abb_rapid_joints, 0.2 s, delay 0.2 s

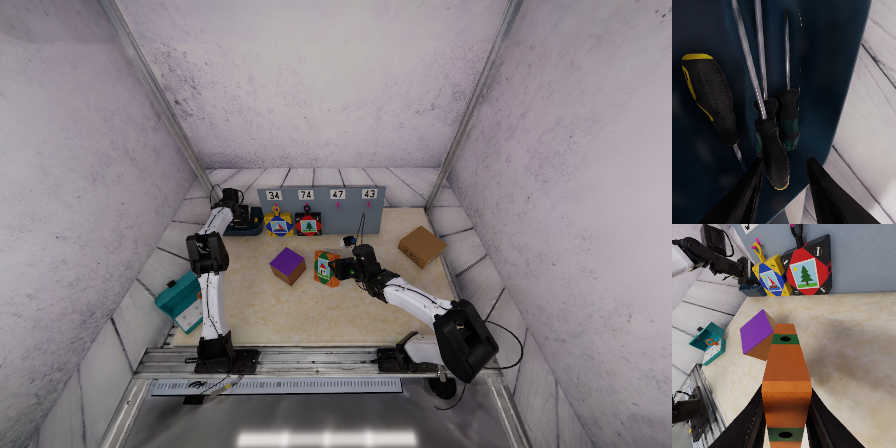R joints 34 74 38 3 -15 27, 294 -60 165, 54 66 -52, 44 -75 -50, 30. L joints 8 146 130 -41 5 -83, 620 383 71, 56 0 -83, 83 0 56, 42. Camera -142 -67 893, 66 0 -75, 0 -100 0
T_ROB_R: MoveAbsJ [33.7,73.6,37.8,2.9,-15.5,26.9], vmax, fine, tool0;
T_ROB_R: g_MoveTo 29.9;
T_ROB_L: MoveAbsJ [8.1,146.0,130.5,-41.3,4.6,-83.4], vmax, fine, tool0;
T_ROB_L: g_MoveTo 42.0;

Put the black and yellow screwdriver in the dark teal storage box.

T_ROB_R: g_MoveTo 0.0;
T_ROB_L: MoveAbsJ [8.1,146.0,130.3,-41.3,4.6,-83.4], vmax, fine, tool0;
T_ROB_L: g_MoveTo 42.5;
